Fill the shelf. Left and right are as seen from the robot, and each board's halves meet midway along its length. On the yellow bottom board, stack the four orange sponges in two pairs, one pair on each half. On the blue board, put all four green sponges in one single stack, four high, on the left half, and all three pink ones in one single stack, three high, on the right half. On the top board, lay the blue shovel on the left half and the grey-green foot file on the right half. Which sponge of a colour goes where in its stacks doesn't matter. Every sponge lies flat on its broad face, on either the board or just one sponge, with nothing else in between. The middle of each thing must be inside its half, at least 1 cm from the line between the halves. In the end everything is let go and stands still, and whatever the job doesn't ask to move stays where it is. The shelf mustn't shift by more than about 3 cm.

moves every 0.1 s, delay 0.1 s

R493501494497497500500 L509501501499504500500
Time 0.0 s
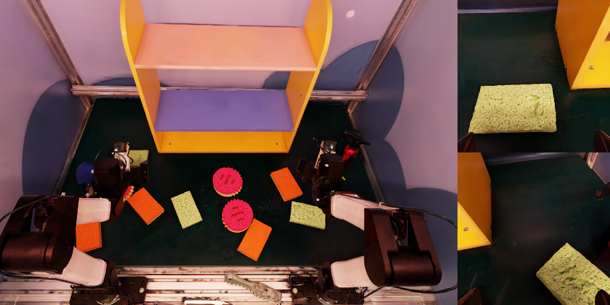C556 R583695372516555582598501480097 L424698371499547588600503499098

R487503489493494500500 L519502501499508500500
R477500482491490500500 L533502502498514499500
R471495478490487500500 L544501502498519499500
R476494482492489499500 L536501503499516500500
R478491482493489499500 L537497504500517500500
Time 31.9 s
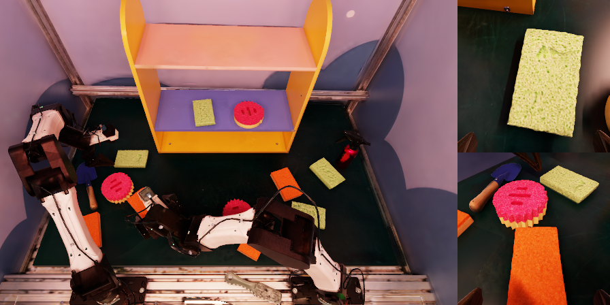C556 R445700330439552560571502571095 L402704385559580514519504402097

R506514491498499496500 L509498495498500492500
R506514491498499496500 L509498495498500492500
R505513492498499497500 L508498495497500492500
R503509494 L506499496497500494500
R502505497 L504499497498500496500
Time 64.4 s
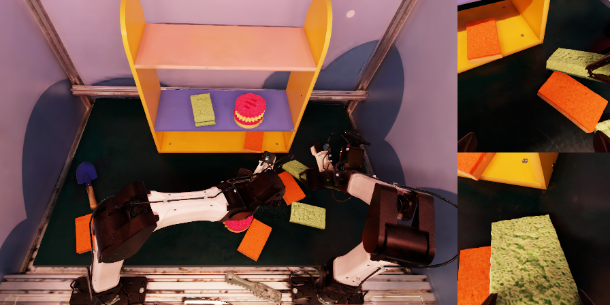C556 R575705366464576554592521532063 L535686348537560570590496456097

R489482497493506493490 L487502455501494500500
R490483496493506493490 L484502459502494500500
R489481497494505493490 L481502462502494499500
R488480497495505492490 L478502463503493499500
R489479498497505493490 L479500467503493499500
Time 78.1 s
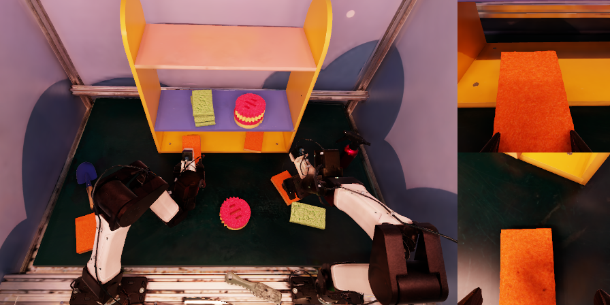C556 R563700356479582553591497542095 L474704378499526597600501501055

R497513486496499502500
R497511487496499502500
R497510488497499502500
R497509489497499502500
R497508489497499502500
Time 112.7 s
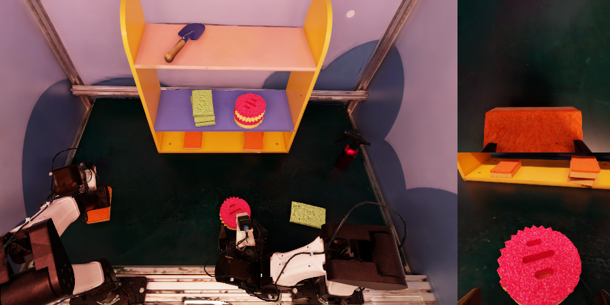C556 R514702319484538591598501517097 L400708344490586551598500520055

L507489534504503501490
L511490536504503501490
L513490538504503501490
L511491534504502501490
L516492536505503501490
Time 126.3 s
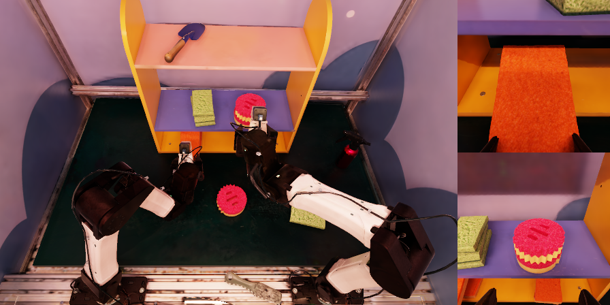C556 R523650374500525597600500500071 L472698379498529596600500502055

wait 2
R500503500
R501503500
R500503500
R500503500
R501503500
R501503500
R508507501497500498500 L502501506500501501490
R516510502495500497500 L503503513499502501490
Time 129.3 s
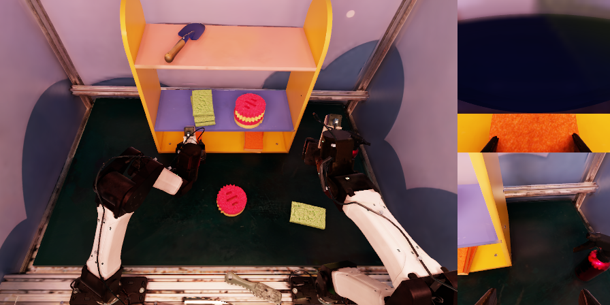C556 R576660368519548586598493482071 L473704400498531595600501502055

R519523481490501501500 L500496503
R520523479490502502500 L500497502501502500540
R520525476489502502500 L501498501501501500540
R526528470488503503500 L501497493501500499525
R526528467488504504500 L500495485
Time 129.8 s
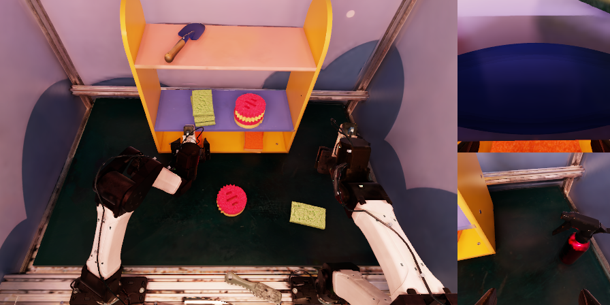C556 R587664361523553581597494476071 L473703401499529596600501501093

R521528467489503505500 L498496474499499500500
R518530467488503506500 L495495464497497501500
R515531466488503507500 L500483464497500502500
R513530465489503507500 L504474468496502502500
R511529466490503507500 L516477479495508502500
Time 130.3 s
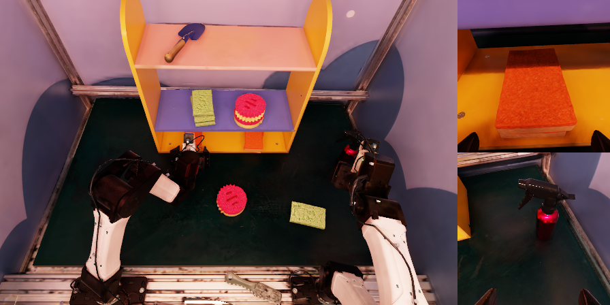C556 R599669349528560575594497467071 L473703392500532595600504499094

R509528467490503507500 L527487485493514504500
R503523477492501506500 L525500489493513504500
R502519483493501505500 L533503490492516505500
R503515487495502504500 L540499491494519505500
R504513489496502503500 L537497492495517504500
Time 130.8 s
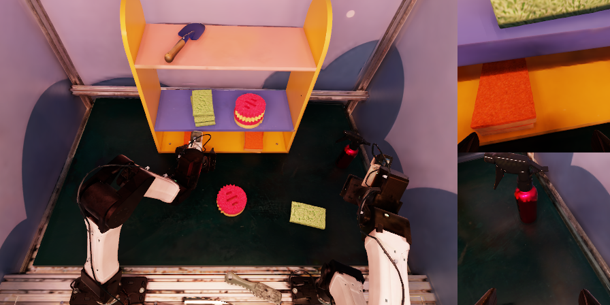C556 R604673340531564570592499460071 L482699389513537592599506484094

R501513491496501503500 L540500489494519504500
R497513494496499503500 L541505487493520505500
R496513496495499503500 L535506488494517505500
R496513496495499503500 L538508485494519505500
R496512496495499503500 L541513482493521506500
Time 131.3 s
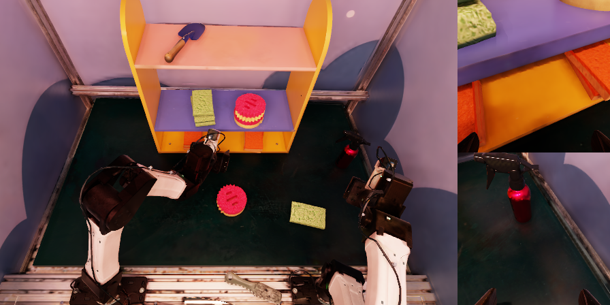C556 R606674338532564570591500458071 L496696387532539586593507463094

R496512496495499502500 L534514483493518506500
R496511497496499502500 L537513480493519506500
R497509498497499502500 L539512477493521506500
R499505499 L533511480494518505500
L535511476494519505500
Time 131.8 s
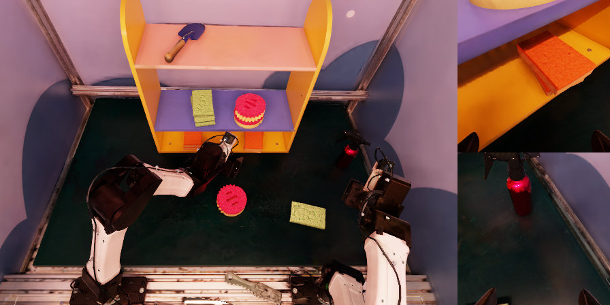C556 R605677337531567568591500459070 L510698383549544575581509442094

L536512473493521505500
L530511476494518505500
L533510473494520504500
L534511470494521504500
L529510473495518504500
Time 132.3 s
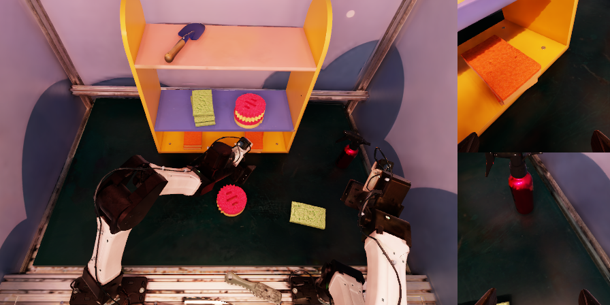C556 R605677337530567568591500459070 L523699377563548561566509425094

L531509469495520504500
L532509466494522504500
L526507471495518503500
L527507466494520503500
L528508462494522503500
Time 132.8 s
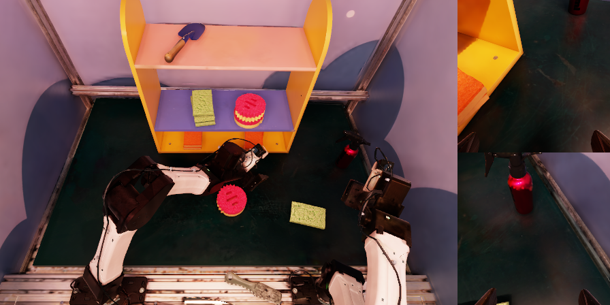C556 R605677337530567568591500459070 L534700369574551544547508412094

L524508467495519503500
L525507463495520502500
L525507459494522502500
L520506465494519502500
L521505461494521501500
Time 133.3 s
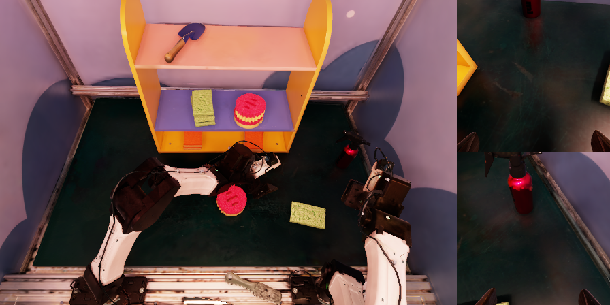C556 R605677337530567568591500459070 L545700359582551525525506403094

L521504457494523501500
L516505463495519501500
L517505459494520500500
L515505458494520500500
L514505462494519500500
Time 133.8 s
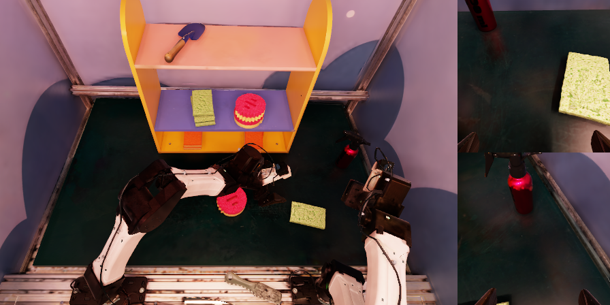C556 R605677337530567568591500459070 L552700349587550504503503400094

L513504464495518500500
L511504467496516500500
L509504470496514500500
L507504473496512500500
L505505477496510501500
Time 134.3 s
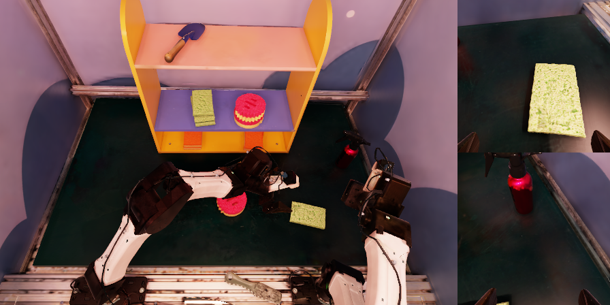C556 R605677337530567568591500459070 L558700340588546489486503401094

L503507481496507501500
L503509484496505502500
L502512486496504502500
L503512487497504502500
L503509488498504501500
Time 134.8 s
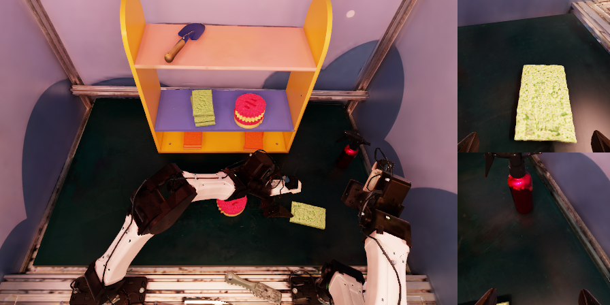C556 R605677337530567568591500459070 L559702337587546484481502402094

L503504489498503501500
L503500490498503500500
L503499491498503500500
L502499492498503500500
L502500492498503500500
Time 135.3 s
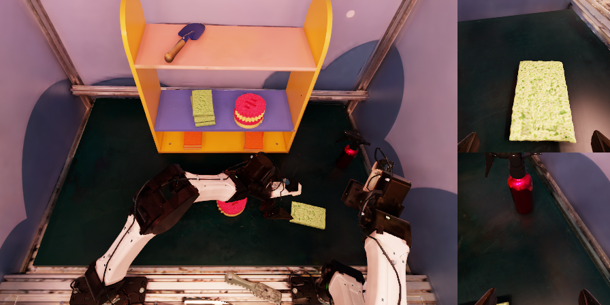C556 R605677337530567568591500459070 L560704336587547483480501402094

L501500491498503500500
L501501492498502501500
L501501494
L500502496
L499502499
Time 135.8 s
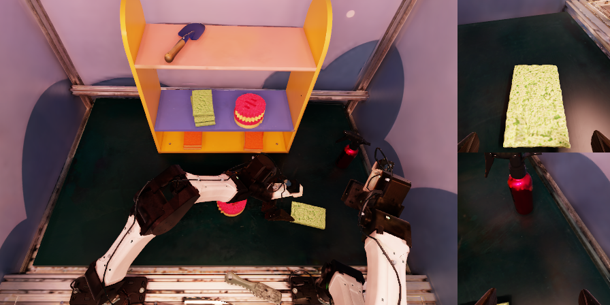C556 R605677337530567568591500459070 L561703334587546481478501403094

L498503500
L498503500
L498502500
hold
hold
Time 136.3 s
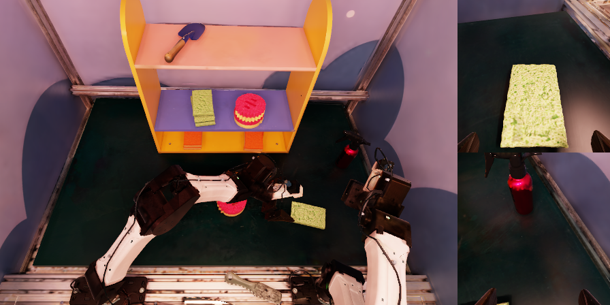C556 R605677337530567568591500459070 L561704334586546480477500403094

hold
L504505501
L508509501
L513515500501499499500
L516519499
L516518498
L515514500502499498500
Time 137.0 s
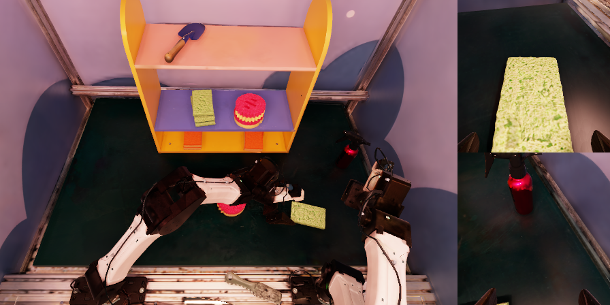C556 R605677337530567568591500459070 L563710333585548478476498403094

L511508503502498497500
L509504505502498497500
L507503504502498498500
L506505503502498499500
L504505502
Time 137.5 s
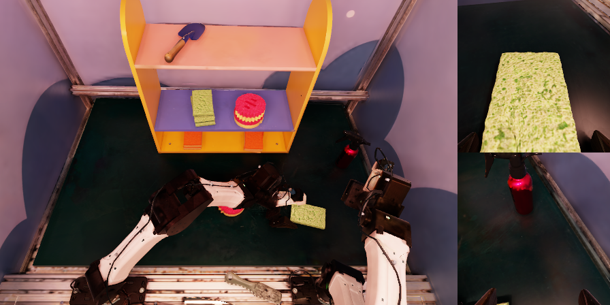C556 R605677337530567568591500459070 L566714332586547478475499403094

L503505502
L502504502501498500483
L502504502501498500483
L502504502501498500460
L502504501500498501467
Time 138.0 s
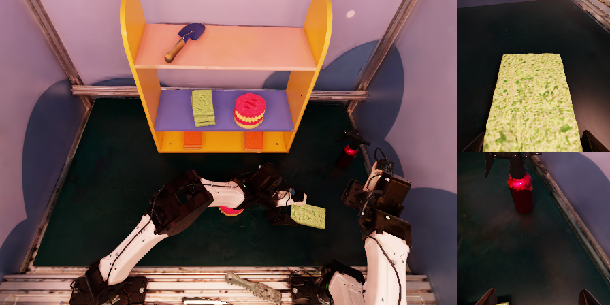C556 R605677337530567568591500459070 L566714333586546478476500403070

L500501500499498502482
L499499499499499503488
L496495499498499504488
L494491498497499505488
L493485504497493507490
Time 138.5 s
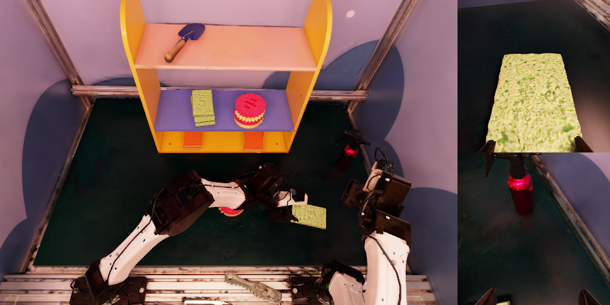C556 R605677337530567568591500459070 L567714333586546479477500403057

L492478511497488510490
L489473518497481511490
L487469525499477511490
L483467529500474510490
L480467529500473510490
